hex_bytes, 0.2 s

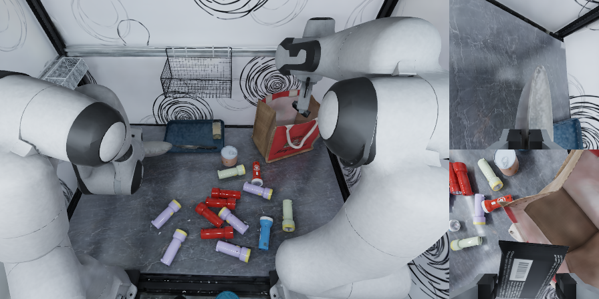R 285 555 660, 3 99 -16, 34 14 93, 48. L -355 738 576, -19 80 57, 3 -58 82, 5. Camera 878, 0 78 63, 100 0 0

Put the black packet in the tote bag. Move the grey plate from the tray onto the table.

7B79397FA89387F922F268AB7447CE83188B6FAFFF
